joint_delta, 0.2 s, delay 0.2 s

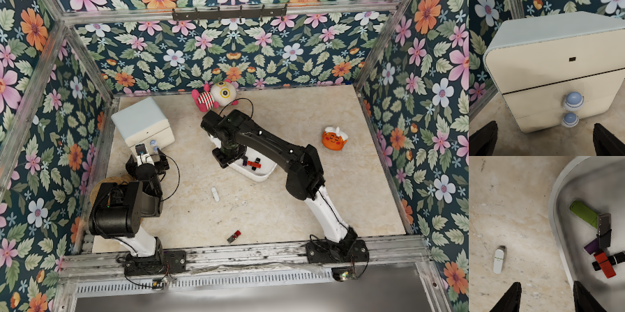R joints 48 133 129 -80 0 14, 319 46 108, 4 7 -100, 56 -83 -4, 48. L joints -1 93 14 65 -18 -1, 371 351 101, 93 29 -23, 28 -96 -8, 92. Camera -151 41 994, 49 -2 -87, -6 -100 -1

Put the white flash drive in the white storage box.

R575511484496518655499
